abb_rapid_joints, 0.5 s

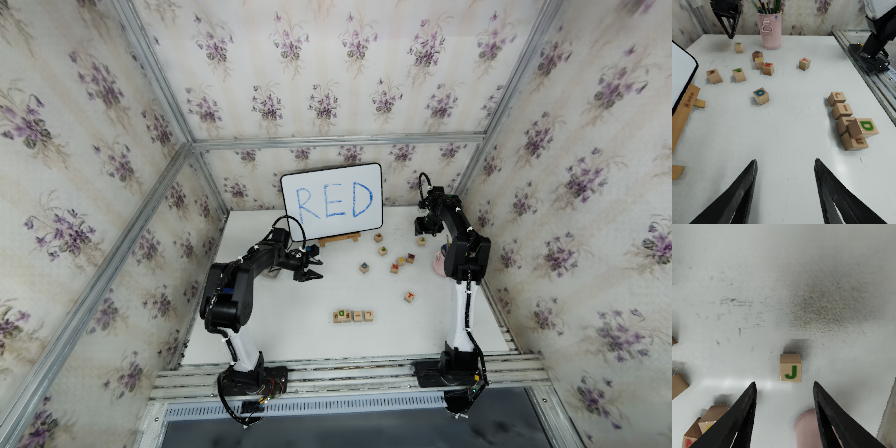R joints -7 140 128 -66 -1 -9, 520 -347 74, 24 2 -97, 6 -100 0, 52. L joints -11 105 66 -35 58 70, 328 97 114, -1 -86 -51, -100 0 2, 52. Camera -141 53 910, 66 -2 -76, -4 -100 0
T_ROB_R: MoveAbsJ [-6.8,139.8,127.9,-66.1,-1.5,-9.0], vmax, fine, tool0;
T_ROB_R: g_MoveTo 51.6;
T_ROB_L: MoveAbsJ [-11.4,105.4,66.2,-34.9,58.4,70.0], vmax, fine, tool0;
T_ROB_L: g_MoveTo 51.5;

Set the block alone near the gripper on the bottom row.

T_ROB_R: MoveAbsJ [-7.3,141.6,125.0,-61.2,-1.4,-8.6], vmax, fine, tool0;
T_ROB_R: g_MoveTo 52.3;
T_ROB_L: g_MoveTo 52.2;
